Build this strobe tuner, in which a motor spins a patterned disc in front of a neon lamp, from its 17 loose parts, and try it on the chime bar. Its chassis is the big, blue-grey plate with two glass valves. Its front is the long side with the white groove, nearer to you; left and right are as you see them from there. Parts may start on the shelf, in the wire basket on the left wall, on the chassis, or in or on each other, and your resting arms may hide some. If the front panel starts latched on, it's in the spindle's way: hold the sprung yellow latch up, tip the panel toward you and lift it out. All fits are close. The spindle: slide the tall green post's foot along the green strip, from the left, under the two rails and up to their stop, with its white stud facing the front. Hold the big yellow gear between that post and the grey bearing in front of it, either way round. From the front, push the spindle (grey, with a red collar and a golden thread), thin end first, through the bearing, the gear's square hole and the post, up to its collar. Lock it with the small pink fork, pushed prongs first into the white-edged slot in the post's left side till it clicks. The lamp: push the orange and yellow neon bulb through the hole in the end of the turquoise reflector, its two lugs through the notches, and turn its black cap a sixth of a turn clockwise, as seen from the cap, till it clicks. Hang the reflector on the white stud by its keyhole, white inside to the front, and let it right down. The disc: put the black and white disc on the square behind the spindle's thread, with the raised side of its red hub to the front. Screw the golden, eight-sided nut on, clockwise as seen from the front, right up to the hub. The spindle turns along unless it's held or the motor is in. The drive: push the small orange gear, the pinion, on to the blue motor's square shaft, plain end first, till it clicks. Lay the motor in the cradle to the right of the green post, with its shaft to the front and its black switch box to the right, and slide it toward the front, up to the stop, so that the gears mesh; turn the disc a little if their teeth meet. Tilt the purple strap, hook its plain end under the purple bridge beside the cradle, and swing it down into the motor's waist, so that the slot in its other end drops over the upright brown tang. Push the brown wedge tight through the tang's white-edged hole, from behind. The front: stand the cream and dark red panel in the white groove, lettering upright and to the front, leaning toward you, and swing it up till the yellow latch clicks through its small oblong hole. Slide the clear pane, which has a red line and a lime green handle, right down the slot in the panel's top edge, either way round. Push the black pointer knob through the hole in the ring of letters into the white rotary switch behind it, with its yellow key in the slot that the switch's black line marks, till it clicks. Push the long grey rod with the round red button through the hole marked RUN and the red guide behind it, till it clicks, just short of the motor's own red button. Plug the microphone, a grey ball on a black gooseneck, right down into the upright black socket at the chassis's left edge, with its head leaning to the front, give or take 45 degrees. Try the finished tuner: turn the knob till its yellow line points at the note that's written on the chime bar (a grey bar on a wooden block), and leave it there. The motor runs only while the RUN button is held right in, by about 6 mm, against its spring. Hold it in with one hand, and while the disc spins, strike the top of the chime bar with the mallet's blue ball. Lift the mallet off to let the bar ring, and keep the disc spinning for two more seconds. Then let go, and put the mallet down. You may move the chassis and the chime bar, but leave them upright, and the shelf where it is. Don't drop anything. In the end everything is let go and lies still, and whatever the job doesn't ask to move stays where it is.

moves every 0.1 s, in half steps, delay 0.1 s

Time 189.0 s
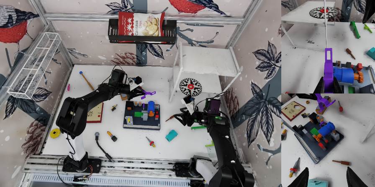C558 R552693340434558548569523568060 L509693372592538504504500400014

L526534469499522490490
L517550477496516494490
L509560483494512498490
L505568486492510500490
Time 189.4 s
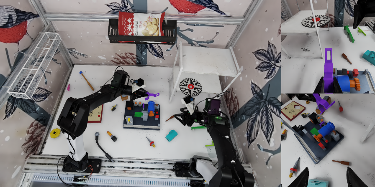C558 R552693340434558548569523568060 L512692369594534500498504400014

L505570486490510501490
L505568484490510501490
L505566484490510501490
L505564484490510501490
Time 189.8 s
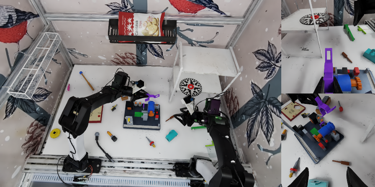C558 R552693340434558548569523568060 L512695369594534499498504400014

L503558486492508500490
L503554486490508501490
L501550484490508501490
L503548486490508501490
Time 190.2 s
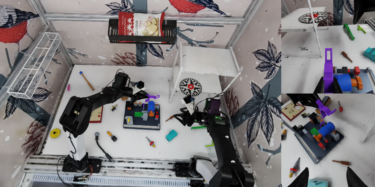C558 R552693340434558548569523568060 L513696369594533499497505400014

L501550484490508501490
L501550484490508501490
L501544486490506503490
L502524492494504500490
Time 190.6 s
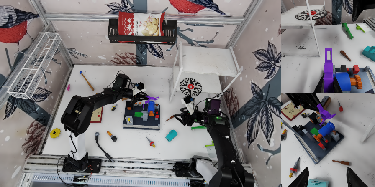C558 R552693340434558548569523568060 L513702367594534495495500400014

L502504496
hold
hold
hold
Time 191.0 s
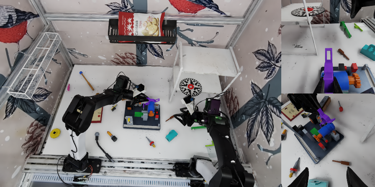C558 R552693340434558548569523568060 L513702367594533494494500400014

hold
L496506502
L494510504
L494514502
L494518502498500502490
L492520502
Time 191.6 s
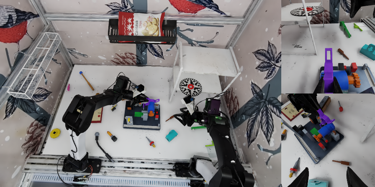C558 R552693340434558548569523568060 L513703366594533494493500400014

L490518503
L488518503
L484518505
L486514507
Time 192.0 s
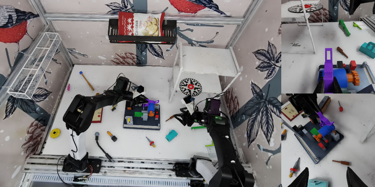C558 R552693340434558548569523568060 L512705366594534493493500400014

L490512507
L494508506
L494506506
L494506506
L494506506
L494506506
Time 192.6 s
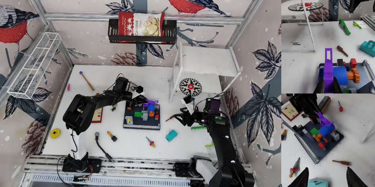C558 R552693340434558548569523568060 L511706366594534493493500400014

L496504504
hold
hold
hold
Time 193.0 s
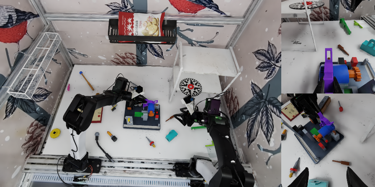C558 R552693340434558548569523568060 L511707367594534493493499400014

hold
L506502498501500510490
L510506495501500518490
L514506497501500526490
L514508499502498532490
L516512499504498536490
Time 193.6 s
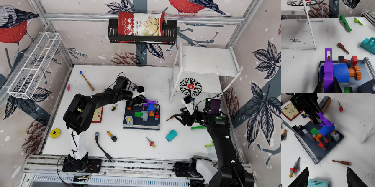C558 R552693340434558548569523568060 L512706367591541493492500400014

L512516499502496538490
L508522500500496538490
L508524500500496540490
L506524500502496540490
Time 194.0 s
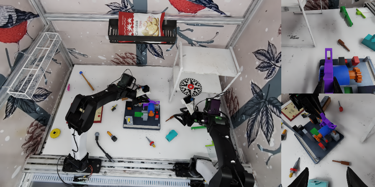C558 R552693340434558548569523568060 L514706367585552493492500400014

L508524498502496542490
L510526497504496542490
L514528497504496542490
L518530495506496542490
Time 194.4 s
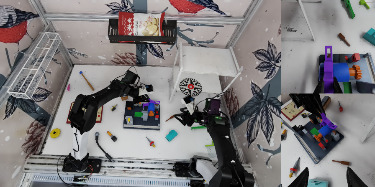C558 R552693340434558548569523568060 L515706367575566493493498400014

L520534495506498540490
L522536495508500538490
L522538493506500536490
L522542493506500536490
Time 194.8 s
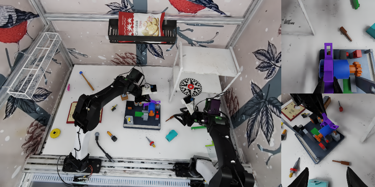C558 R552693340434558548569523568060 L516706367566575494494498400014

L524544491506500538490
L522544491506500530490
L520544491505500524490
L517544489505500516490
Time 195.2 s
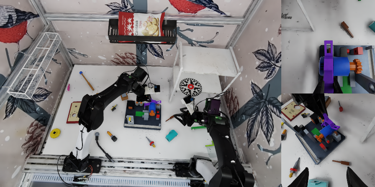C558 R552693340434558548569523568060 L516707368557582495494498400013

L518544491505500514490
L518542491505500514490
L518544491505500514490
L518544491505500514490
L518542491505500514490
L518542491505500514490
L518544491505500514490
L518544491505500514490
L518544491505500514490
L518544491505500514490
L500500500500500500490
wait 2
L504502498
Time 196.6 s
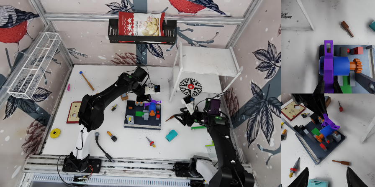C558 R552693340434558548569523568060 L516707368557582495494498400013

L504502496
L504492498
L502482498
L498480498499500488490
L492480498501502476490
L494480498501502474490
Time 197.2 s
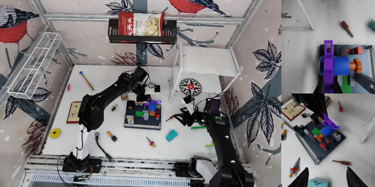C558 R552693340434558548569523568060 L516707368558581494494498400013

L498474496502504466490
L502464496504506458490
L502452496504504464490
L504442496504504472490
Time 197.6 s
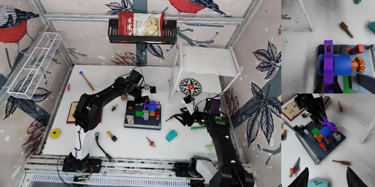C558 R552693340434558548569523568060 L514711367568573493493497400014

L508444496505504482490
L508446496505502486490
L508446496507502486490
L508448496507502488490
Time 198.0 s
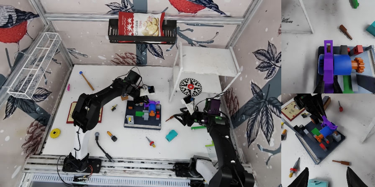C558 R552693340434558548569523568060 L514710367571570492493497400014

L508452496505502488490
L506468498502502492490
L502490500
L498506502
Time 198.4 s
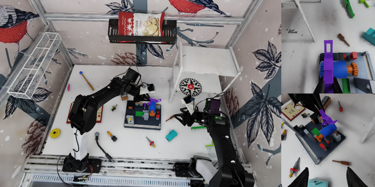C558 R552693340434558548569523568060 L515703367576565493490500400014

L496510504
L496510504
L496510504
L496510504
L496510504
L496512502
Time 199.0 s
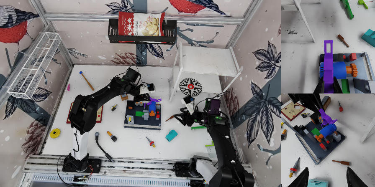C558 R552693340434558548569523568060 L515702367576565493490500400014

L496514502
L496514502
L498512502
L498512502
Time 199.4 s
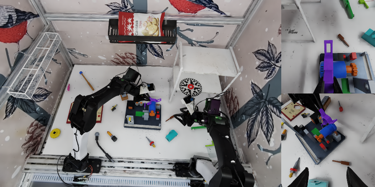C558 R552693340434558548569523568060 L515702367575566493491500400014

L500510502
L500506500
hold
hold
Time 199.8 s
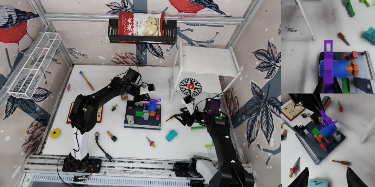C558 R552693340434558548569523568060 L515704367574566493491499400014

hold
L502498498
L504496496502500502490
L504496496
L504496496
L502494498
L502494496
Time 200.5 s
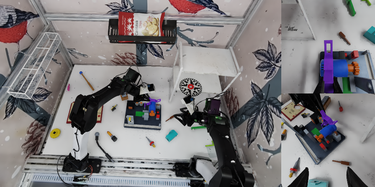C558 R552693340434558548569523568060 L515704367574567494492500400014

L502494496
L504494498
L502494498
L502494498
L500494500
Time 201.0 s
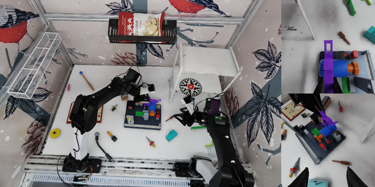C558 R552693340434558548569523568060 L515704367574567494492499400014

L500494500
L500494500
L500494500
L500494500
L500494500
L500494500
L500494500
L500492500
L500492500
L500494500
L502494500
L500492500
L500494500
L500494500
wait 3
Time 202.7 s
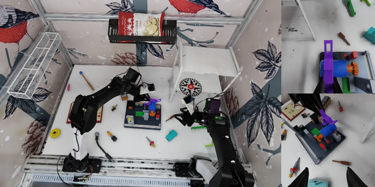C558 R552693340434558548569523568060 L515703367574567494492500400014

hold
L498508502
L496512504
L494516504
L494522502
L492526500
L490530501
L486530501
L486528503
L488522505
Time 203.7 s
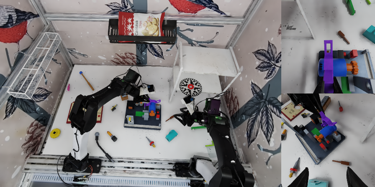C558 R552693340434558548569523568060 L514705367573568493492499400014

L490518505
L494516502
L494516502
L494516500
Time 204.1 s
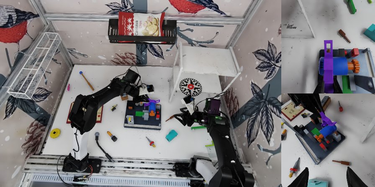C558 R552693340434558548569523568060 L514706367573568494492499400014

L494516500
L494512500
L498506502
hold
